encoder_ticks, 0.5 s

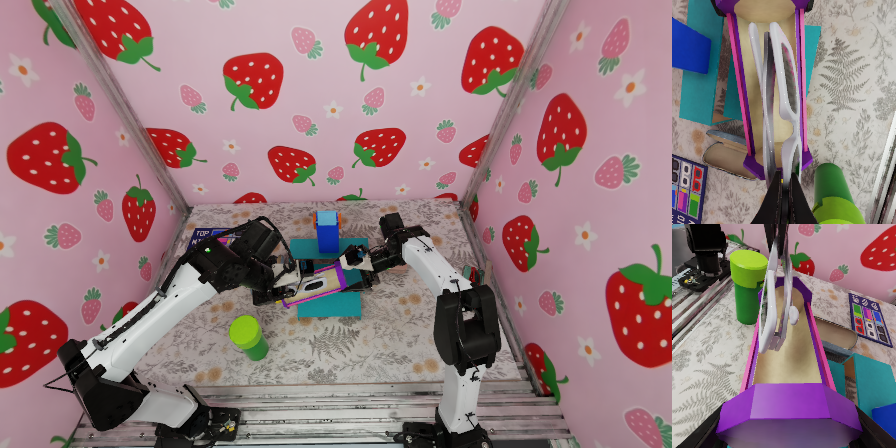R joints 19 114 94 -60 -63 -93, 337 -37 195, -19 88 -43, 92 31 23, 80. L joints -35 85 90 -70 5 42, 267 104 243, 28 -30 -91, -95 -24 -21, 6. Camera -77 -64 900, 64 6 -76, 7 -100 -2
2260,3344,3115,1371,1331,991,80,1649,3018,3066,1251,2102,2529,6

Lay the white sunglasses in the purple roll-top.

2260,3343,3115,1371,1331,991,38,1640,3025,3074,1290,2094,2514,0
